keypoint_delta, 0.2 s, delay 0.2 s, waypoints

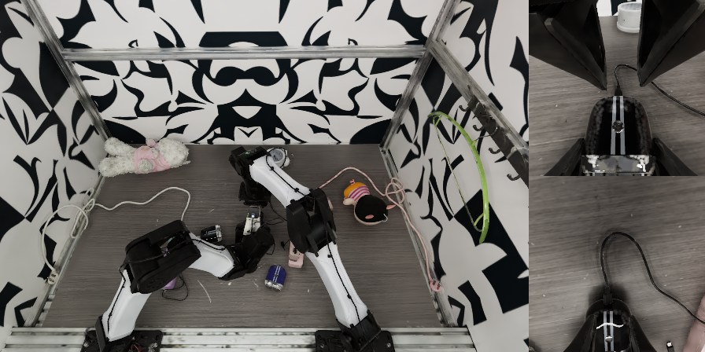R -19 835 547, 7 99 8, 99 -7 -11, 31. L -31 872 489, 8 42 90, 99 3 -10, 57. Camera 891, 0 78 63, 100 0 0

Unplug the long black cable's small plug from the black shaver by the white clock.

R500501499505499501496499502 L501499497459499505541502496
